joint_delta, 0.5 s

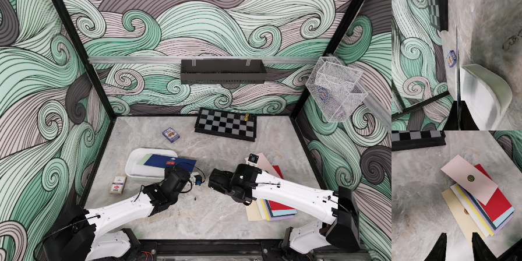R joints 62 86 73 -83 41 90, 206 -149 184, 55 -37 -75, -47 -88 10, 33. L joints -48 70 33 -4 -40 64, 291 142 136, 87 0 -49, -49 5 -87, 3. Camera -128 53 884, 65 0 -76, -1 -100 0

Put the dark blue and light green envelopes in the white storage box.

R502496515475518298501 L548505523505476471497
